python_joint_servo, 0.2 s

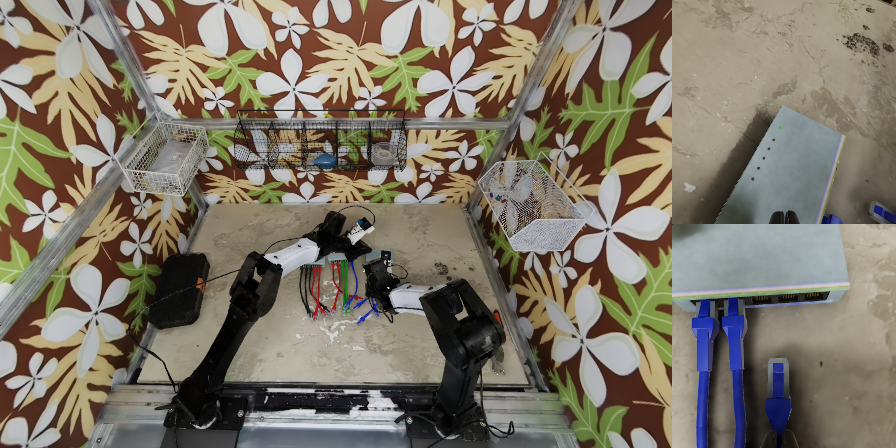R joints 27 104 47 3 22 27, 384 -170 23, 64 -7 -77, -11 -99 0, 6. L joints -33 148 118 -8 35 11, 492 -127 62, 20 -83 -52, -91 -35 21, 0. Camera -97 -48 886, 65 4 -76, 4 -100 -2
right.servo_j([0.470, 1.823, 0.826, 0.047, 0.387, 0.468])
right.gripper.move(0.006)
left.servo_j([-0.568, 2.590, 2.066, -0.134, 0.615, 0.198])
left.gripper.move(0.000)

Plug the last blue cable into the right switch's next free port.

right.servo_j([0.439, 1.852, 0.866, 0.051, 0.355, 0.433])
right.gripper.move(0.000)
